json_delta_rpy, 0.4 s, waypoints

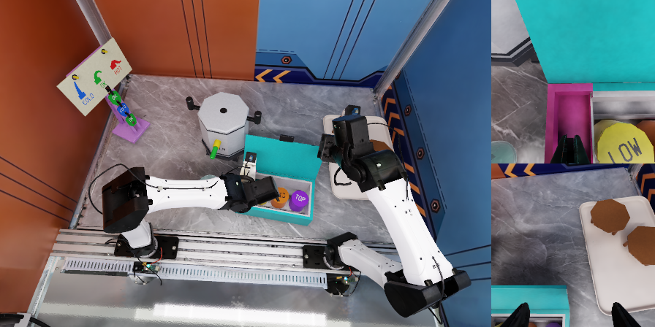R 270 -255 277, 70 -8 -71, -12 -99 0, 68. L 212 -8 106, 65 -6 -76, -12 -99 -3, 7. Camera -141 -9 913, 46 1 -89, 6 -100 2

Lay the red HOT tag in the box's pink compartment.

{"right": {"position": {"x": -0.4, "y": -0.1, "z": -0.7}, "rotation": {"roll": -0.1, "pitch": -0.1, "yaw": 0.0}, "grip": 0.74}, "left": {"position": {"x": 3.2, "y": -1.0, "z": 4.3}, "rotation": {"roll": -2.0, "pitch": -1.9, "yaw": 0.0}, "grip": 0.02}}
